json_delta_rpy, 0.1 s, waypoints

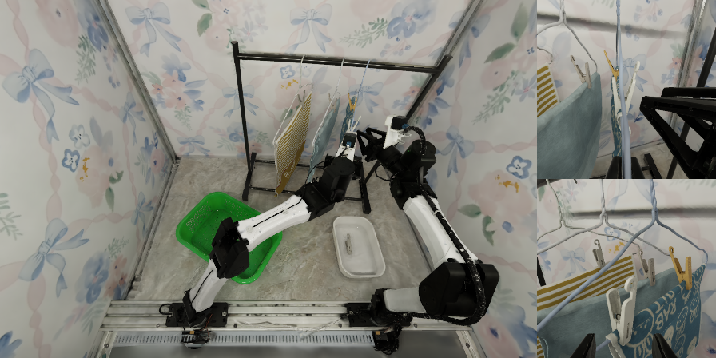R 453 -244 428, 89 45 8, 45 -89 -8, 39. L 397 -178 413, 92 -39 5, -39 -92 6, 3. Camera -119 76 893, 63 -1 -78, 0 -100 1

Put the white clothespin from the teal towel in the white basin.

{"right": {"position": {"x": 20.2, "y": 12.5, "z": -0.8}, "rotation": {"roll": 0.1, "pitch": -0.3, "yaw": -0.6}, "grip": 0.41}, "left": {"position": {"x": -0.4, "y": -0.5, "z": -1.2}, "rotation": {"roll": 0.3, "pitch": 0.4, "yaw": 0.5}, "grip": 0.00}}
